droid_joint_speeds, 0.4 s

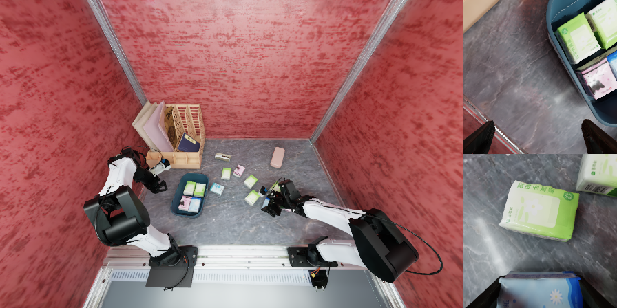R joints 25 80 27 -8 -21 -30, 233 -135 26, 27 50 -82, 87 -49 -1, 67. L joints 29 96 78 -68 15 67, 294 418 130, 16 -19 -97, -63 -78 5, 88. Camera -50 58 797, 63 -1 -77, 0 -100 1

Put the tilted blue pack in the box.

[0.21, -0.12, 0.45, -0.53, 0.07, 0.11, 0.34, 0.00, 0.00, 0.01, 0.00, 0.00, 0.01, 0.00]
